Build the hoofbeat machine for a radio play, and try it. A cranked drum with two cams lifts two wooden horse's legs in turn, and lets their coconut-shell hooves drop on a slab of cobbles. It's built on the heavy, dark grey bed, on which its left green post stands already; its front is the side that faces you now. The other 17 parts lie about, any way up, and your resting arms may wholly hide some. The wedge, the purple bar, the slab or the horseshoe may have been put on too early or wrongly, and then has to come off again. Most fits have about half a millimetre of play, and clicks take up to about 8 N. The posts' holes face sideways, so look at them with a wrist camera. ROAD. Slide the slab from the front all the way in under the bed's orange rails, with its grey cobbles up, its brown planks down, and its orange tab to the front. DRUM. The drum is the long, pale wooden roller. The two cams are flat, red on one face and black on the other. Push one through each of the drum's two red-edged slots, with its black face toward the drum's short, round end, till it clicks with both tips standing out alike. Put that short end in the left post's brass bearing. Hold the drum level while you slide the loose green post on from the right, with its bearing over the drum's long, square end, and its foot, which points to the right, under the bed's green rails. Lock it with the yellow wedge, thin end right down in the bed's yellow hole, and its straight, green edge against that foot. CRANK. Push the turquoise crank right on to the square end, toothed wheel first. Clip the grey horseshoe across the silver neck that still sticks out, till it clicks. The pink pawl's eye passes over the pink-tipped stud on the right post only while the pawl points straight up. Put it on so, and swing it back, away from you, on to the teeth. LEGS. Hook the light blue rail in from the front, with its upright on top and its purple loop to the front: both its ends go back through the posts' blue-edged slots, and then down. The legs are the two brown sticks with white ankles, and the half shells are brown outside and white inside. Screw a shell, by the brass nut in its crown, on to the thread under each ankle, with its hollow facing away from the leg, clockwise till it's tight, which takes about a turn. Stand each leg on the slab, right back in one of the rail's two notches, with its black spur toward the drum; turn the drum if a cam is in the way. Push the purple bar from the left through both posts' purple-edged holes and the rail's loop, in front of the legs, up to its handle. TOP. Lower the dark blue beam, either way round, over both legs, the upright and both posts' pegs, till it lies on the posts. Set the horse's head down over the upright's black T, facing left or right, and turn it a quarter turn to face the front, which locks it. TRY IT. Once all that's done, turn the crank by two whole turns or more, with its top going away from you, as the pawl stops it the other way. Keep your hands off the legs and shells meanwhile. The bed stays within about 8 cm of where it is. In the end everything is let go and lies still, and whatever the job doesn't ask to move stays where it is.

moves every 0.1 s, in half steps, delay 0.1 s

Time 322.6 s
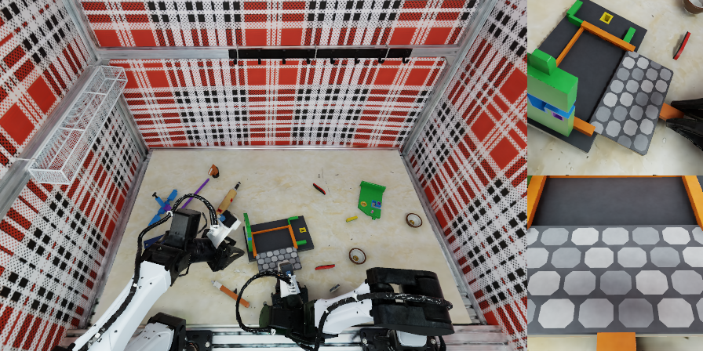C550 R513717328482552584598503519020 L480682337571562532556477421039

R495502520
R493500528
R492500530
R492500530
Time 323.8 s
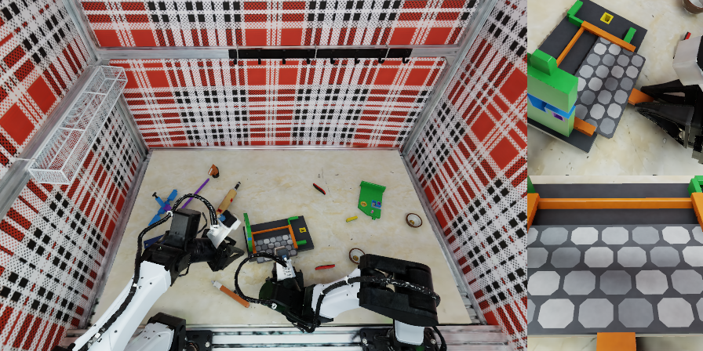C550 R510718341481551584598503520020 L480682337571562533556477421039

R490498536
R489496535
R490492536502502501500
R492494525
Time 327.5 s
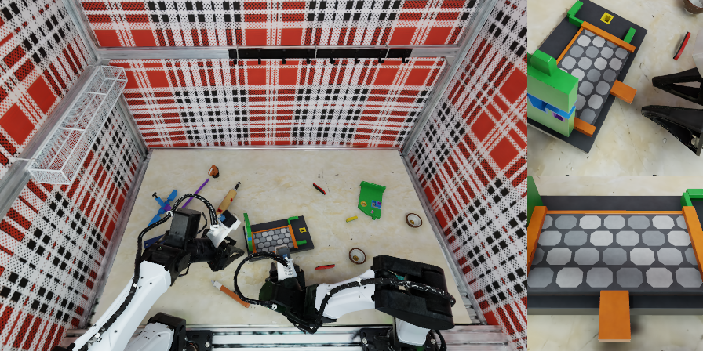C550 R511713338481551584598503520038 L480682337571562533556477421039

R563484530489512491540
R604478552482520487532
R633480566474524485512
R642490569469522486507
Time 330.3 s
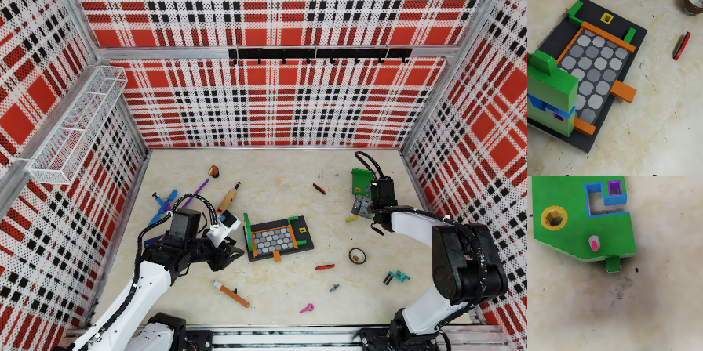C550 R596710385520577560594503465089 L480682337571562533556477421039

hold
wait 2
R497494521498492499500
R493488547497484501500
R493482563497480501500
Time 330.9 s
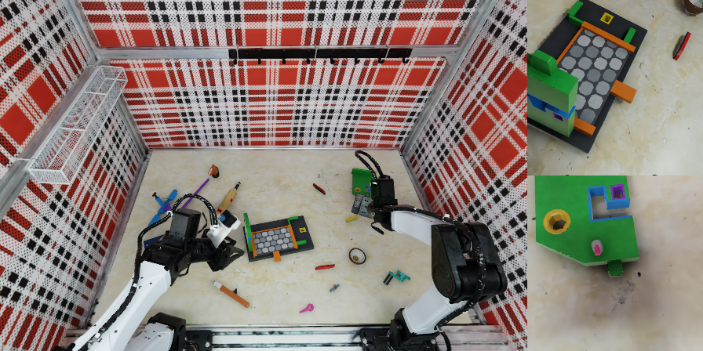C550 R596710387519577561594503466089 L480682337571562533556477421039

R491484562496478500500
R493500544494482499500
R494512534494484499500
R498528520491490499500
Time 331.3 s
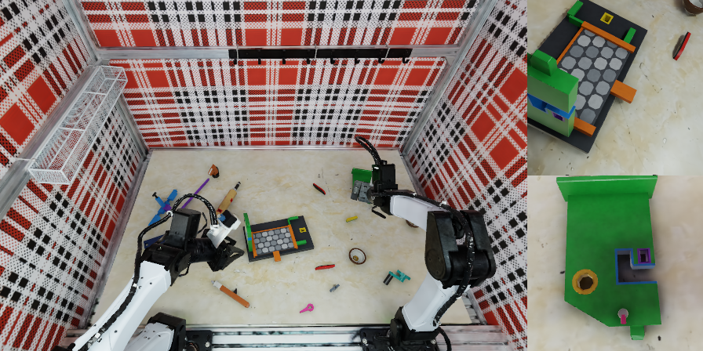C550 R595706399515575564597503474089 L480682337571562533556477421039

R502534517493496500500
R501526510
R500514504
hold
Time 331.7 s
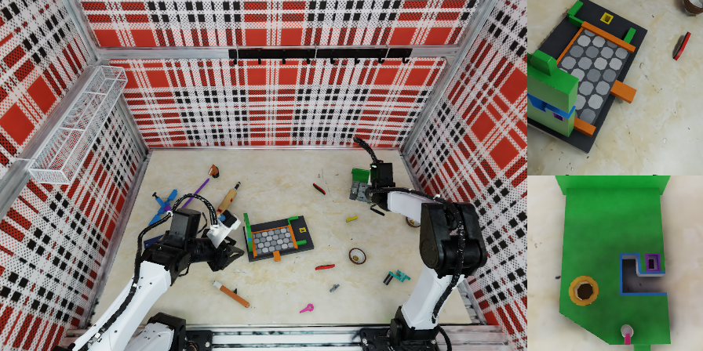C550 R596711401513578561597502476089 L480682337571562533556477421039

R499496502
R499496502
R499496502
R499496502
R499496502
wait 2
R500512512
R503524523
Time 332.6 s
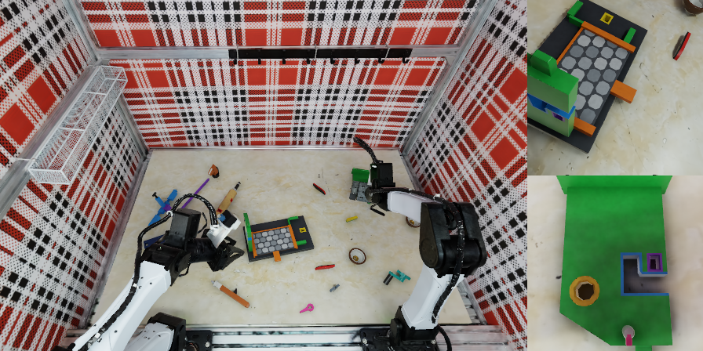C550 R596710402513577562597503477089 L480682337571562533556477421039

R503540527
R506552522
R503538511
R503518506
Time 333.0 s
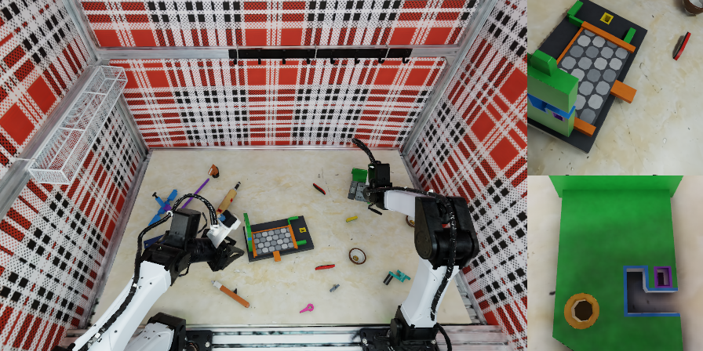C550 R596716405513578562597502477089 L480682337571562533556477421039

R500502504
R500500504
hold
hold
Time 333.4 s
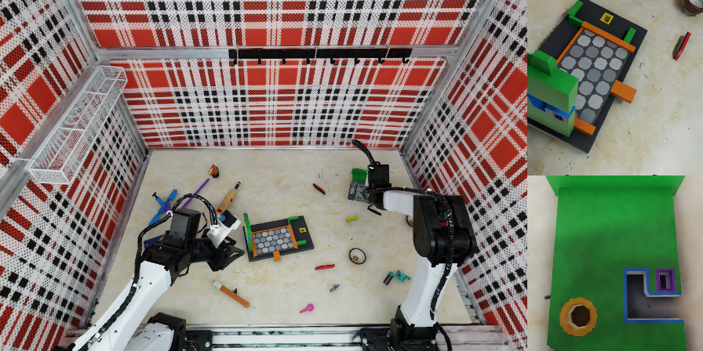C550 R596717406513577562597503477089 L480682337571562533556477421039

R500504500
R500504500
R499506497
R499506497
R499506497
R499504497
R499504497
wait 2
R501506503
R502512508
R502516513
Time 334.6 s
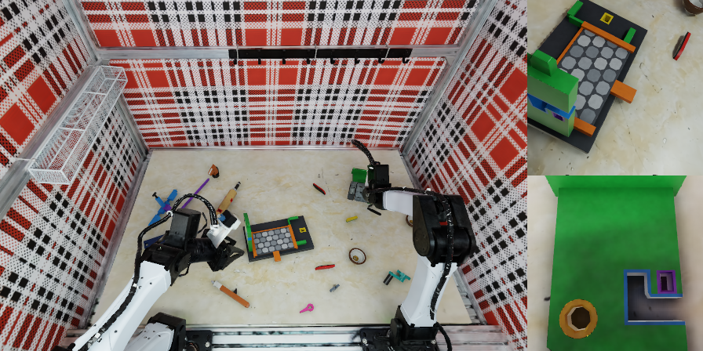C550 R596718406513578562597502477089 L480682337571562533556477421039

R504514516
R505508519
R504504521
R504506521
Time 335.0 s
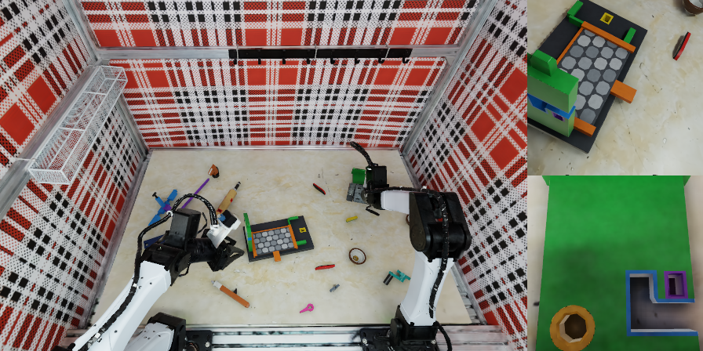C550 R597721408513578561597502477089 L480682337571562533556477421039

R505508519
R504506514
R504500509
R503496506
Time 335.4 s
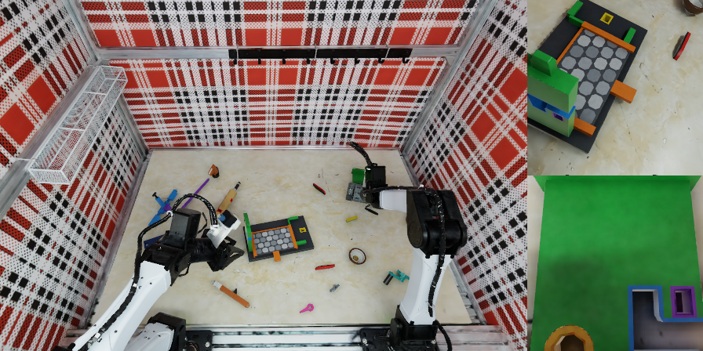C550 R597723410513578561597502477089 L480682337571562533556477421039

R501496505
R502496504
R502496504
R501498503
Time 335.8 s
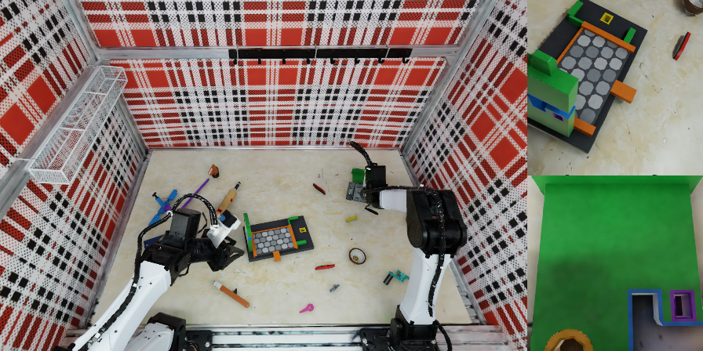C550 R597723410513578562597502477089 L480682337571562533556477421039

hold
hold
hold
hold
R500500500497500501460
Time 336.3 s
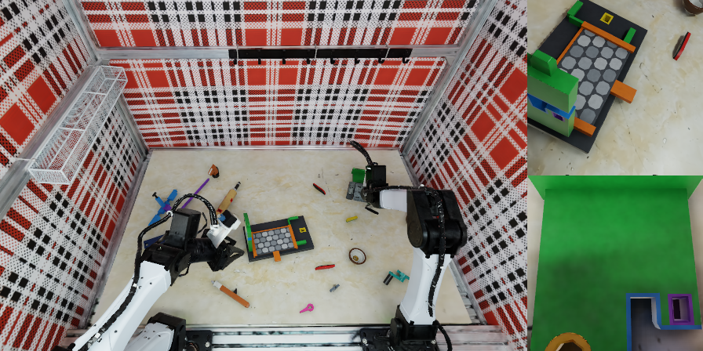C550 R597723410513577562597502477089 L480682337571562533556477421039

R500500500497500501460
R501500498497500501460
R500500496497500501460
R500500496497500501460
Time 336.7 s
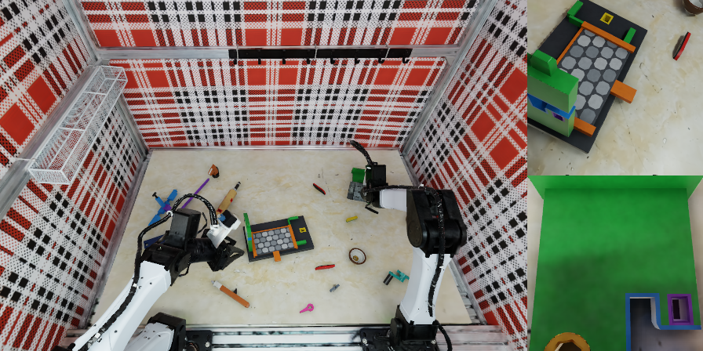C550 R597723411513578562597502477082 L480682337571562533556477421039

hold
hold
hold
hold
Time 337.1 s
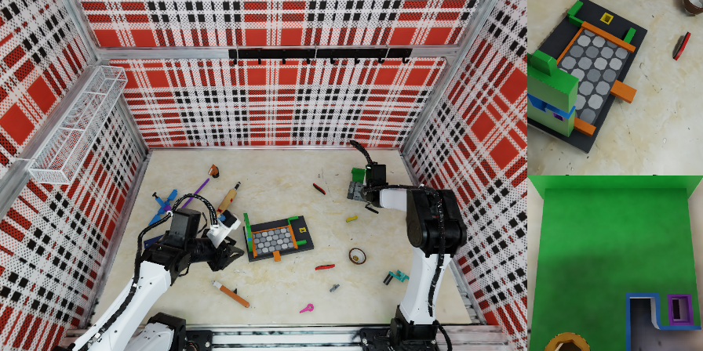C550 R597723411513578562597502477082 L480682337571562533556477421039

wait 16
R498480492
R497460489495500501490
R486446476490504513490
R478432473489508523490
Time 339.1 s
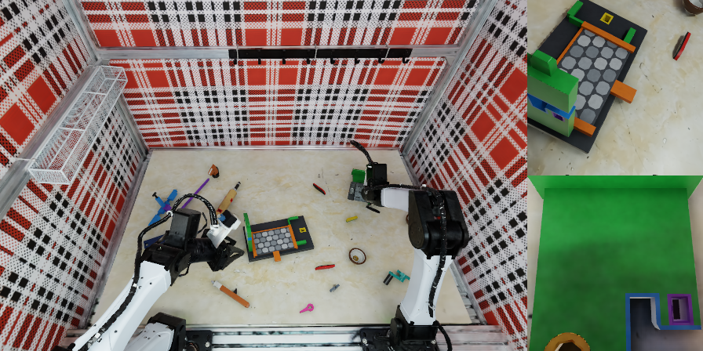C550 R597722408512581558597502477082 L480682337571562533556477421039

R460408458484518546490
R443386446481528563490
R429364435473538577490
R419354429467546585490
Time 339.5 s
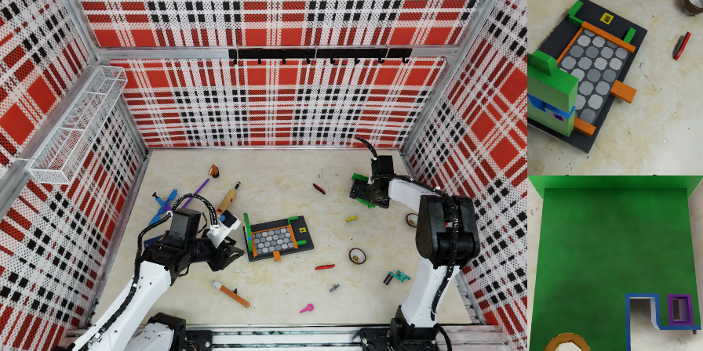C550 R591712397498590543593518467082 L480682337571562533556477421039

R415366427461552586490
R414386422455554585490
R415414420447554583490
R416430425445554579490
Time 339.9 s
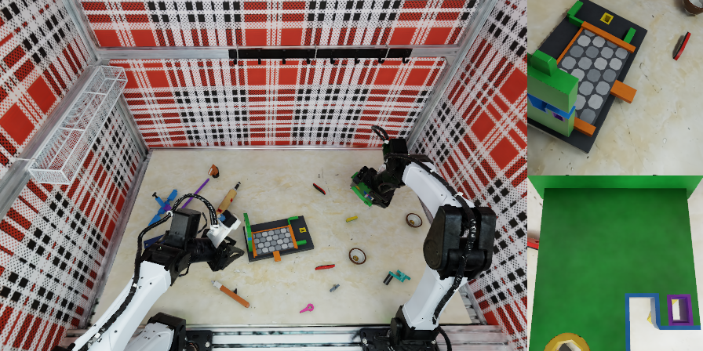C550 R579693385471592528569540439082 L480682337571562533556477421039

R418446434442556575490
R418458438441556572490
R418470443442554568490
R418486443440552567490
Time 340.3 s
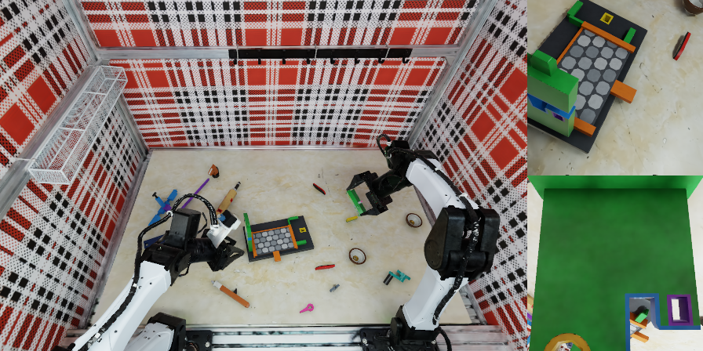C550 R566687372445583510530531410082 L480682337571562533556477421039

R427500443442544559490
R432506451445540554490
R445506468460530541490
R454508480473524535490
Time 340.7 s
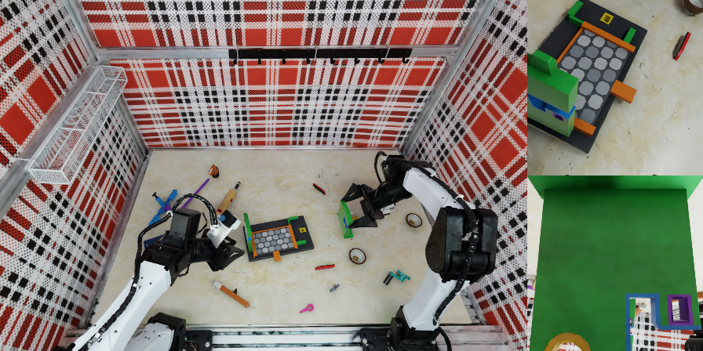C550 R558690362429570500504504400082 L480682337571562533556477421039

R469514493489514523490
R478524499498506515490
R484514504505500512490
R484504507506500510490
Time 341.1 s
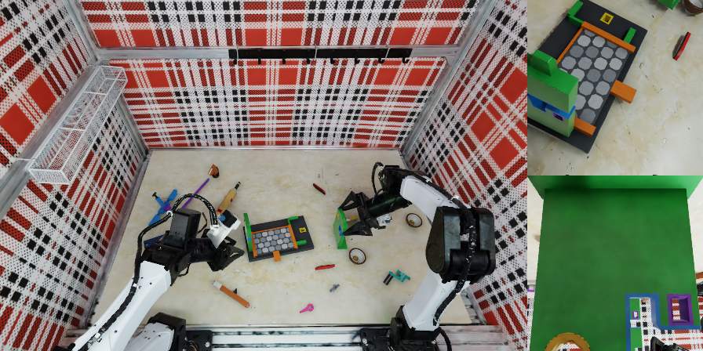C550 R556693360426567499498496400082 L480682337571562533556477421039

R483498509506498510490
R484498507505498512490
R484498504503498511490
R485498503503498511490
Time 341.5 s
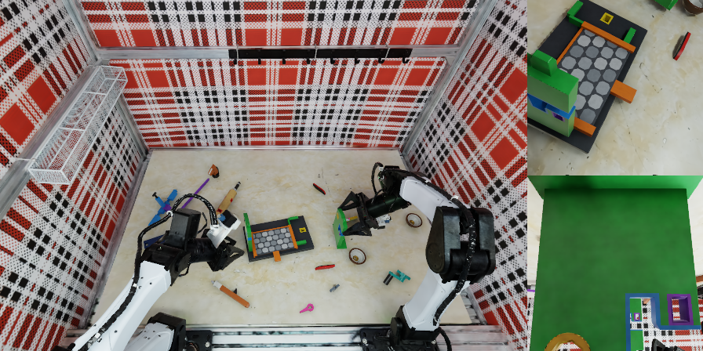C550 R556693361425567500498498400082 L480682337571562533556477421039

R486500501502500508490
R488502500500500507490
R491502499
R495498501
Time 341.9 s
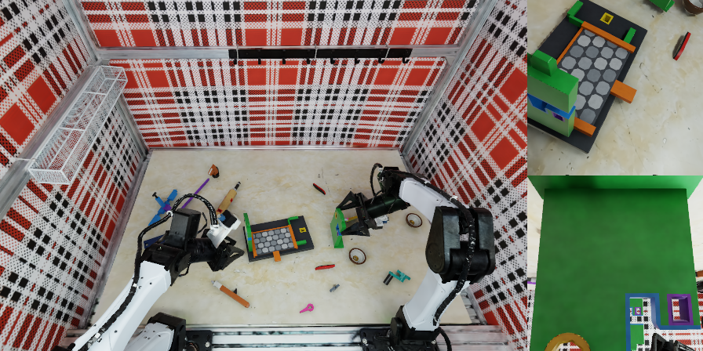C550 R554693361423563501498499400082 L480682337571562533556477421039

hold
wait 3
R501510503499500497490
R500520504
R500526504
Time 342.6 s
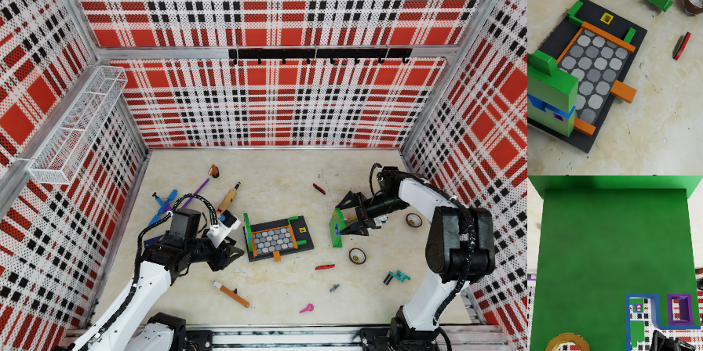C550 R553693361422563501498500400082 L480682337571562533556477421039

R499532502498498496490
R500524500
R502516501
R503510499
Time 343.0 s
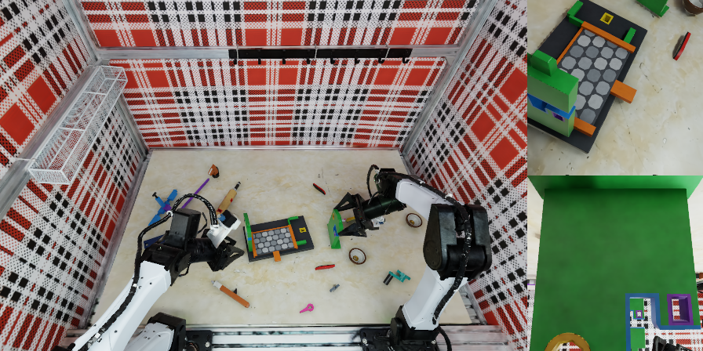C550 R553696362422563500499499400082 L480682337571562533556477421039

R505508499
R505510499
R504510498
R504508498
R505508499
R504506500
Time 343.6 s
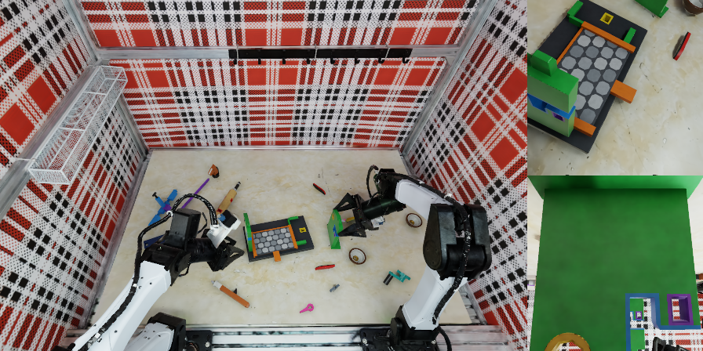C550 R553696361422563500499499400082 L480682337571562533556477421039

R504506500
R504504500
hold
hold
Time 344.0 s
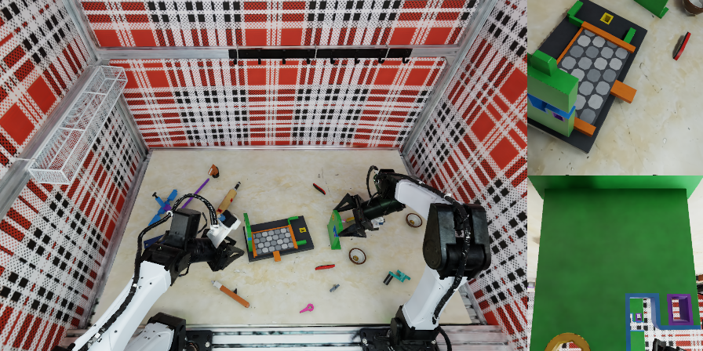C550 R553697361423563500499498400082 L480682337571562533556477421039

R503502499501500498514
R503502499501500498509
R503502499501500498508
hold
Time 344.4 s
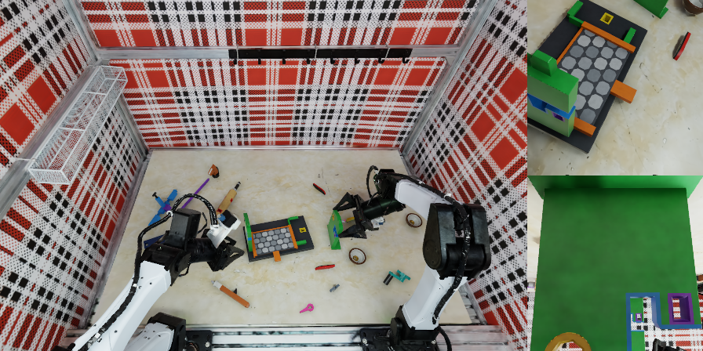C550 R553697361423563500499498400089 L480682337571562533556477421039

hold
hold
R513492498
R523484497498500499500
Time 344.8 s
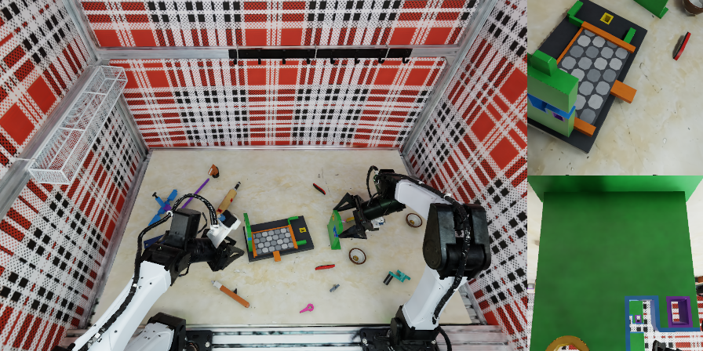C550 R553697361423564500499498400089 L480682337571562533556477421039

R529472494
R537462496
R537458503
R535458507502500501500
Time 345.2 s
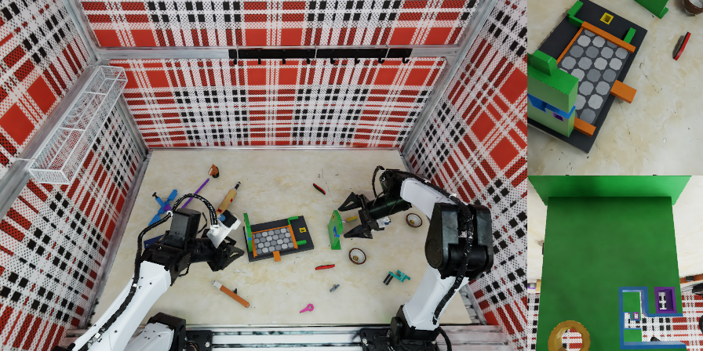C550 R557695361423564500498498400089 L480682337571562533556477421039

R523468504
R512482500
R502490497
R501492498
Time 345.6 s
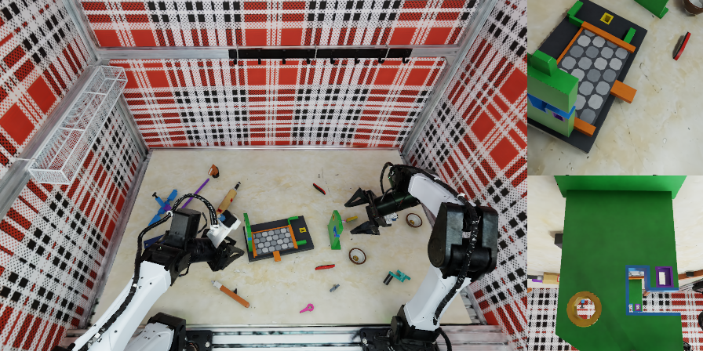C550 R561691362423564501498500400089 L480682337571562533556477421039

R500492500
R501494503
R501496503
hold
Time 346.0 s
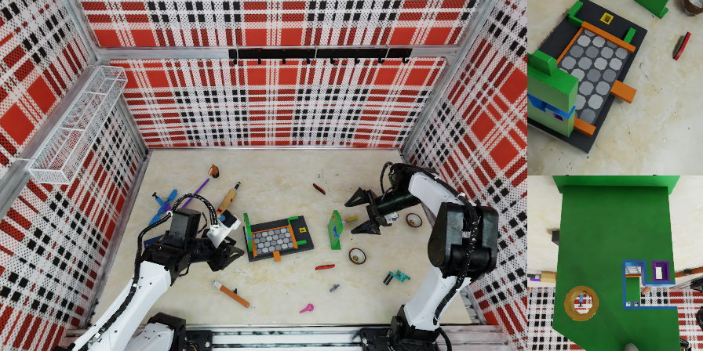C550 R561690361423564500499499400089 L480682337571562533556477421039

hold
hold
hold
hold
R502496492511482485460 L485510530499492506519
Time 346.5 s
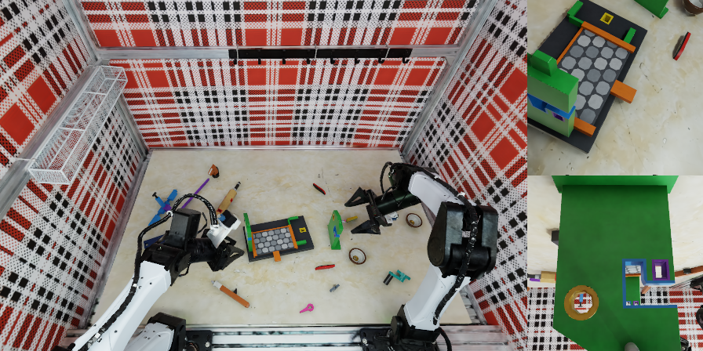C550 R561690361423564500499498400089 L480682337571562533556477421039

R504490481522466471460 L471518562497482512519
R509480473539444453469 L452530602496470523510
R510472464550428441489 L438536633499462530500
R511458465561418436494 L429536649500460535500
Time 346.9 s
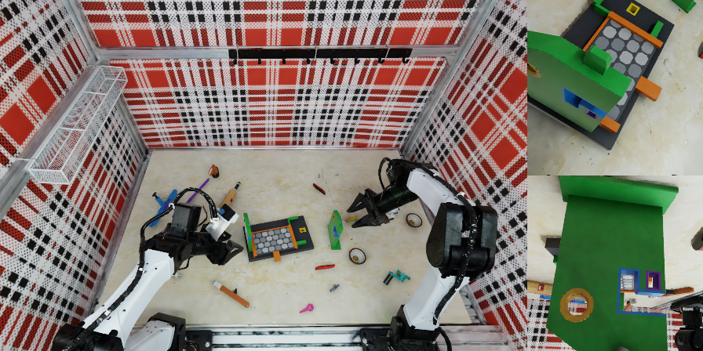C550 R562690359435576494520510403040 L476688348562571534567477429058

R515452470567416433500 L425534653502458536500
R514456476569418434500 L425530653501458538500
R511462481569420434500 L423534647499458537500
R506466485571424435500 L431532626497462533500
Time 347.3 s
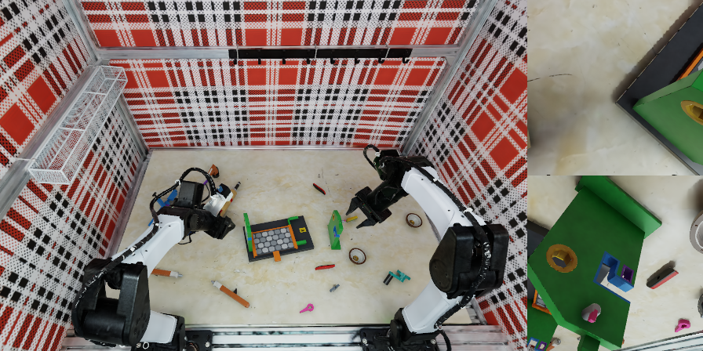C550 R563684354463593501563526427040 L467695371541581541581488443058

R502474489573426434500 L435528610497466529500
R495478493575430435500 L451524585499474522500
R488476500579432437500 L462524566498480515500
R484476507574442444500 L480532542497488510500
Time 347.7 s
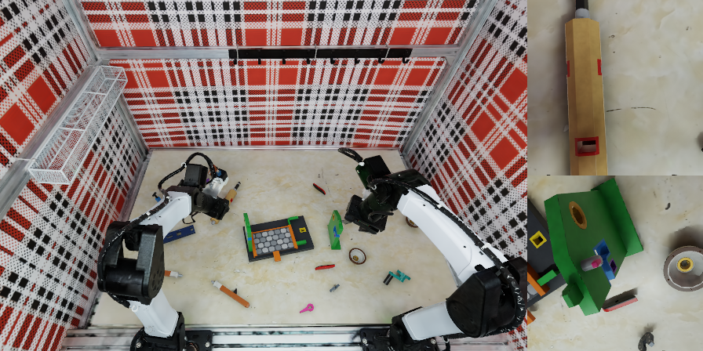C550 R562681348487597521593519468040 L461699386526586544588497453058

R481474512569452453500 L496538530497492505500
R483482520559466467500 L499526522501494503500
R486488524548476477500 L497512517
R493504531534490490500 L495500516504496500500
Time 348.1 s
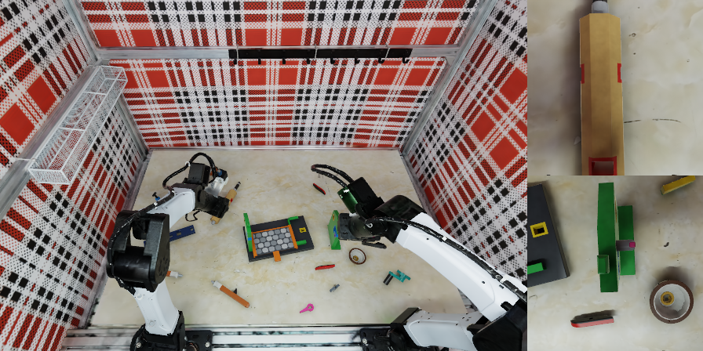C550 R559681346497592539600505495040 L460704388524587542589497455058

R496516535523498497500 L495498513
R498510531518502501500 L497500510
R496502527517502503500 L497500510
R495496525515502502500 L497500510
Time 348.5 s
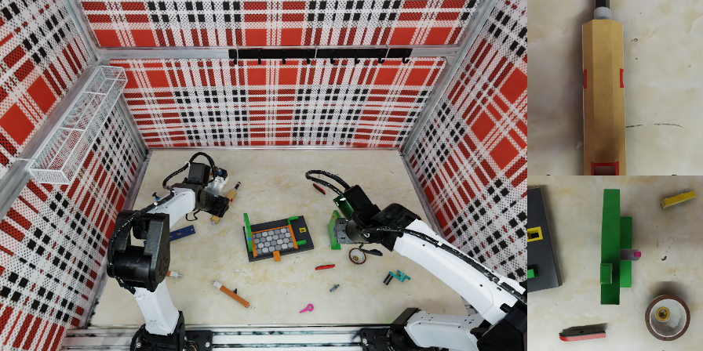C550 R559684347499590543600501499040 L460704389524587543590498456058

R497496521514502504500 L496502507
R498496520512502503500 L497502505
R498496520512502503500
R497494517512502503500
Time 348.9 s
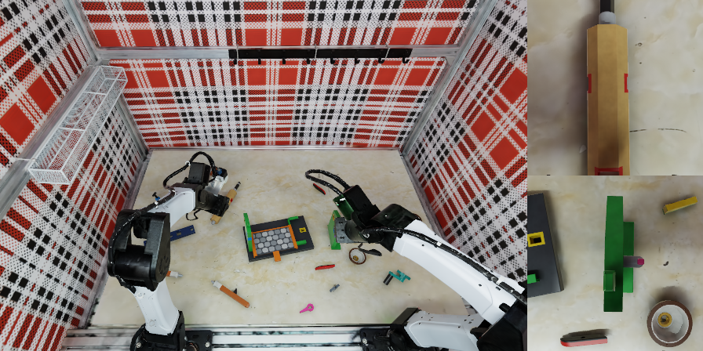C550 R558684349499589545600502500040 L460704390523587544590498456058

R497492512510502503500
R498492508508502502500
R498492503
R500494500
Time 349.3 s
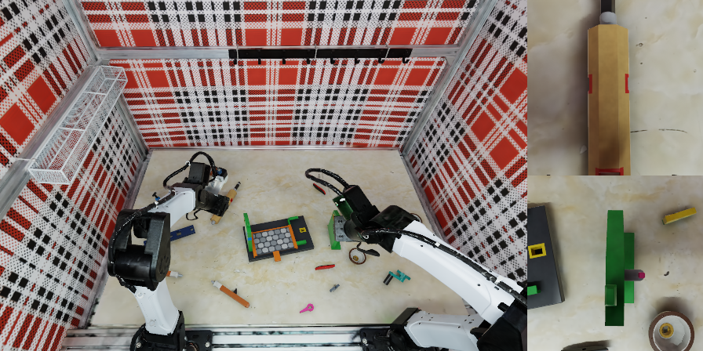C550 R558684351499587549600502499040 L460704390523587544590498456058

hold
hold
hold
hold
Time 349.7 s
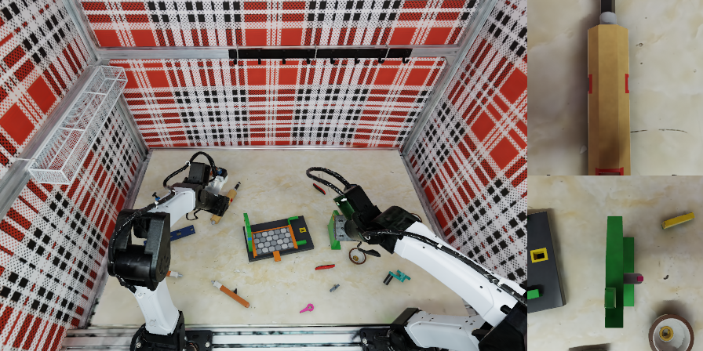C550 R558683351498587550600503499040 L460704390523587544590498456058

R497516510 L504516509
R494532522501500503500 L507532520502498501500
R492546530 L510546527
R490556536 L509550528
R488550532 L513540526
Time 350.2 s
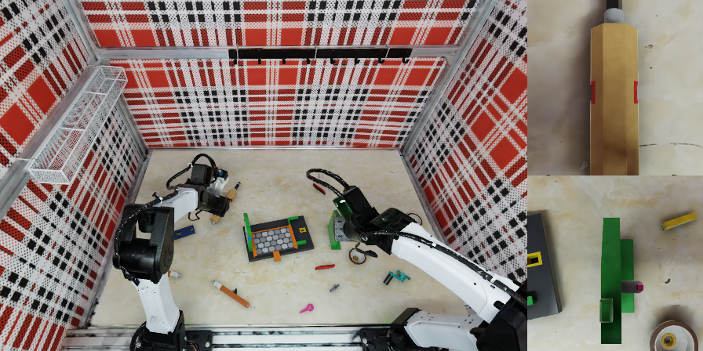C550 R559688353499587550600502497040 L460710392522587543590498457058

R487540530 L514530524
R489532523501496503500 L511522520504500500500
R492532518497498501500 L511520516502500501500
R493526512497498501491 L507512511502500501491
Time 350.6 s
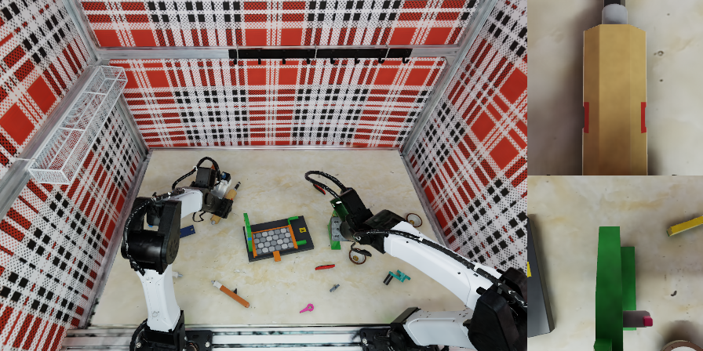C550 R559694356500586550600502497040 L461716395522587543590499457058

R493518508497498501491 L506506506500500500491
R494512506497496501495 L503502502500500500495
R494508506
R495510504
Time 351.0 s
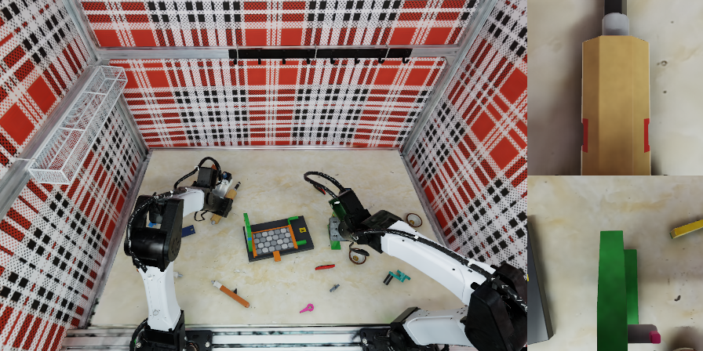C550 R558696357500586550600502497031 L462717396522587544590499457049

R495510501 L502502497
R495508501 L502502497
R496504500 L502502497
hold
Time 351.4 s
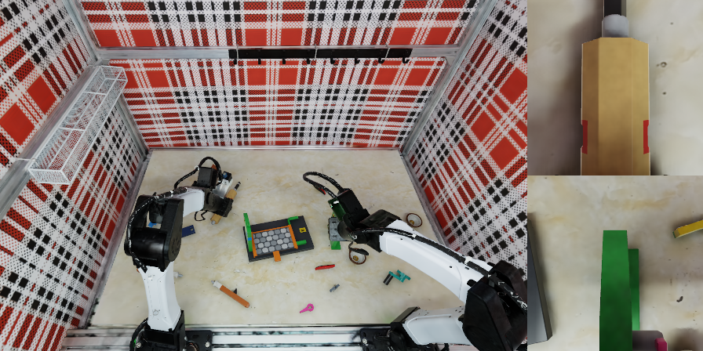C550 R558697357499587549600502498031 L462717396522587544590499457049

hold
hold
hold
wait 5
R502498501500502500468 L499502497500500500460
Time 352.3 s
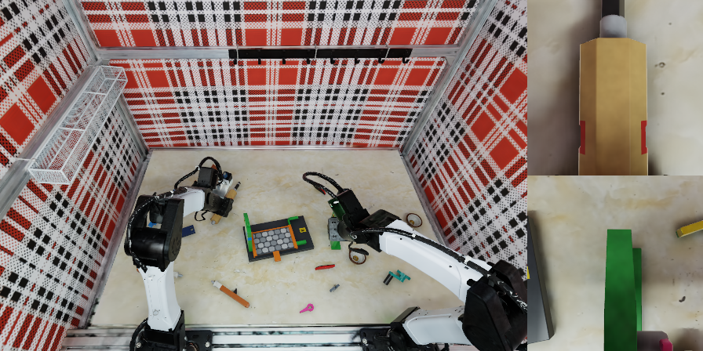C550 R558697357499587549600502498031 L462717396522587544590499457049

R502498501500502500468 L499502497500500500460
R502498501500502500488 L499502497500500500471
R500498500500500500488 L499502497500500500471
R500498500500500500488 L499502497500500500471
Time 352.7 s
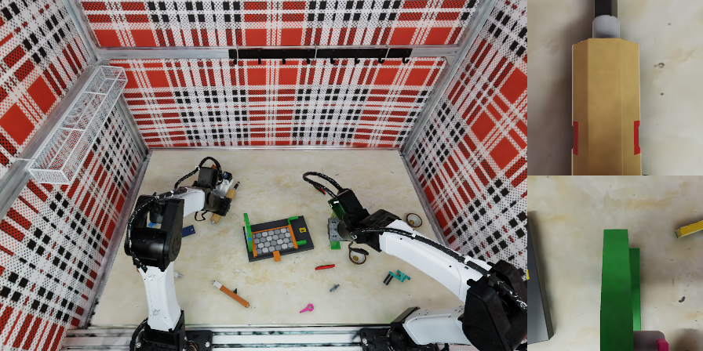C550 R558697357499587549600502498012 L462717396522587544590499457030

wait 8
L499472490495500501490
L500444479490502501490
L508394467486508501490
L518346462482514499490
L534306466484522495490
